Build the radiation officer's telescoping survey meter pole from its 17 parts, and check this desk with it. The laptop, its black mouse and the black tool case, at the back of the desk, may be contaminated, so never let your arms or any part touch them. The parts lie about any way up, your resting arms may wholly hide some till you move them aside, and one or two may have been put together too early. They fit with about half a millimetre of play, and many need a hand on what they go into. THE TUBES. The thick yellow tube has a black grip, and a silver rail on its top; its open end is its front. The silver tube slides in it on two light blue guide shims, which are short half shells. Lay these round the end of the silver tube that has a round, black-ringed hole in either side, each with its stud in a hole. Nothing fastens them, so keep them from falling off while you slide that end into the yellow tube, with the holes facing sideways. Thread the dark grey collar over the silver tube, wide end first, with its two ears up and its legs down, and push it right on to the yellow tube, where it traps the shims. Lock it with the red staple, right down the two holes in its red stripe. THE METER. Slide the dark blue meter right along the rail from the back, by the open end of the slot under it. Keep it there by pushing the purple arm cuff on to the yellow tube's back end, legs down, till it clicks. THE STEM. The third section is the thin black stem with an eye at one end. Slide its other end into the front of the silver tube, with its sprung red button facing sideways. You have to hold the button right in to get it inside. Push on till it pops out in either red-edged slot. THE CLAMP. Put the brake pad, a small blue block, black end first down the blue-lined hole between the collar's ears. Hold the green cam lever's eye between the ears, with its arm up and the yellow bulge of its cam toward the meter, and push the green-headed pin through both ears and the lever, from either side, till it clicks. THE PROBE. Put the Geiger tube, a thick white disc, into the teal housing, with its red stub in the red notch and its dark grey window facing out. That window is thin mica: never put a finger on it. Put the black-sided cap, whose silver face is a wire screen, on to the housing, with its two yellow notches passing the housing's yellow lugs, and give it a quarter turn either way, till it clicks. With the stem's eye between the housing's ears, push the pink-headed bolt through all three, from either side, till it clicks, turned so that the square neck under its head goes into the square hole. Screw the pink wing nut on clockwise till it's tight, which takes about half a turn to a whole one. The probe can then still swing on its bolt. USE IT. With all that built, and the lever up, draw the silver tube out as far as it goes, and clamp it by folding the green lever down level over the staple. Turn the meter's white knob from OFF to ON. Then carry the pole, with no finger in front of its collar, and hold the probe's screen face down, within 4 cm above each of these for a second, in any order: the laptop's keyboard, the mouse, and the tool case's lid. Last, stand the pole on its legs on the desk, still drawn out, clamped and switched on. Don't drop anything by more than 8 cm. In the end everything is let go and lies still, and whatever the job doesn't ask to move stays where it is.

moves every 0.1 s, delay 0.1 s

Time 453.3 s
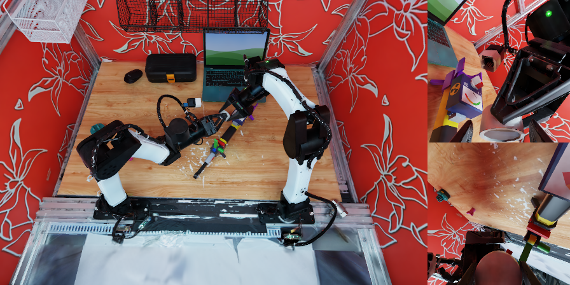C563 R511676364430568480567554449040 L515674368582499557531418452056

L500500501500499500479
L500500500500499500489
hold
hold
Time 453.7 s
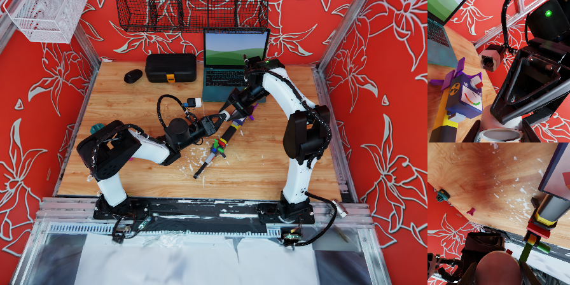C563 R511676364430569480567554449040 L515674368583498556531418452039

hold
L500500500500500500506
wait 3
R500500500500500500523
R499500500500500500523
R499499500500500500514
hold
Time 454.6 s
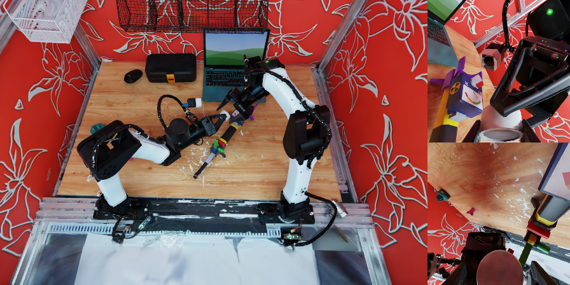C563 R511676364430569480567554449061 L515674368583499556531418453039

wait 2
R509491503
R517482505502500501500
R524474508503500501500
R528472509503500501500
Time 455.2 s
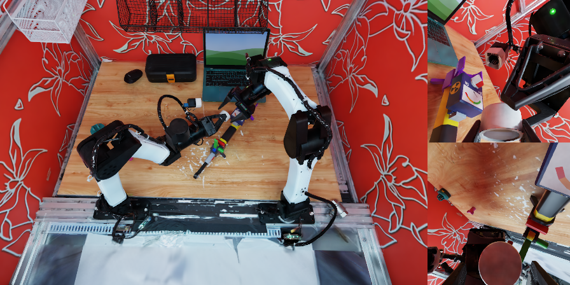C563 R513673365430569481567554449062 L515674368583499556531418453039

R519481504 L494504500494500505500
R509493499 L489509499488500510500
R502504497497497499500 L484512497482500514500
R501506499498498499500 L480510498480499515500
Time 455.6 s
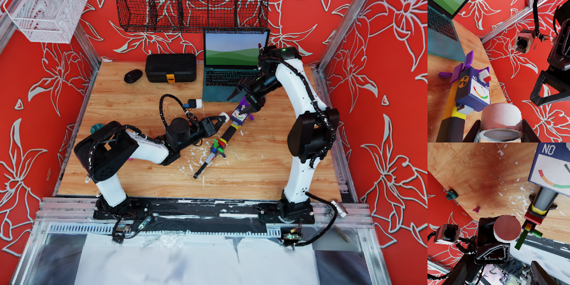C563 R519665366429569484565557450062 L514677367582508557537417458039

R500506502 L480514497478500517500
R500505503 L480523495475500518500
R500504503 L479529492473501520500
R500502502 L477530490473501520500
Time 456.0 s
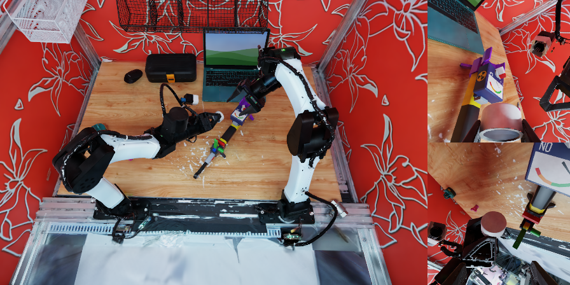C563 R520666366429568482566556450062 L508679369578529555550418472039

L476527489473501520500
L475524487474501519500
L474522486474501519500
L474522485474501519500
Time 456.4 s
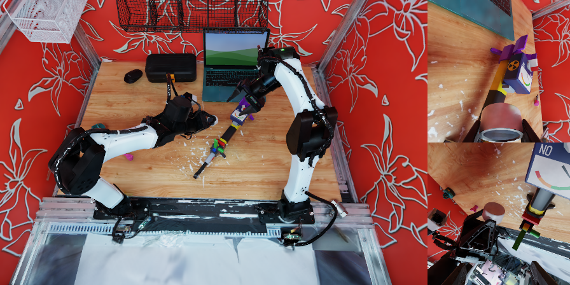C563 R520667367430569482567555450062 L503686369570555547566425490039

L473525484474501520500
L473530483472501521500
L471533481471500522500
L470531481471500521500
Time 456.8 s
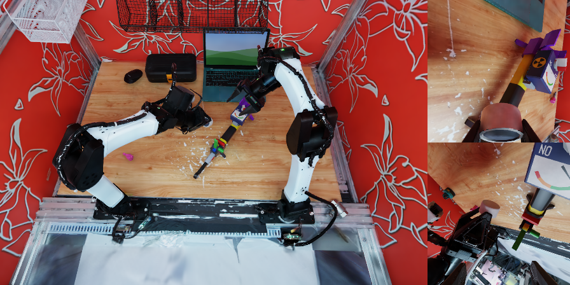C563 R520667367430569482567555450062 L497689368558574535578437504039

L470528480472500521500
L469525479472500520500
L469524478472500521500
L468523477471500521500
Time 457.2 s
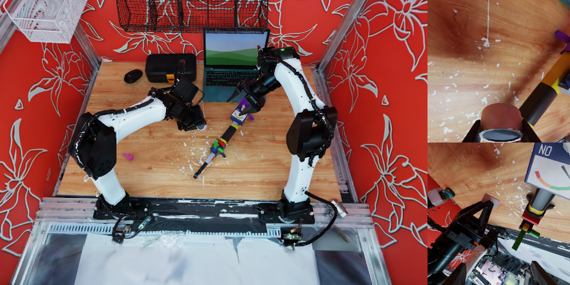C563 R520667367430569482567555450062 L491696368543589518588455516039

L467522477471499521500
L465521477471499522500
L464521475471498522500
L465519475473499521500
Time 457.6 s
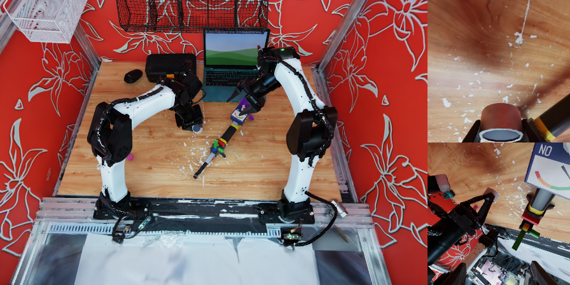C563 R520667367430569482567555450062 L486702367527596499594474523039

L469515475477499518500
L474512476482499514500
L479509478487499510500
L482509481490499508500
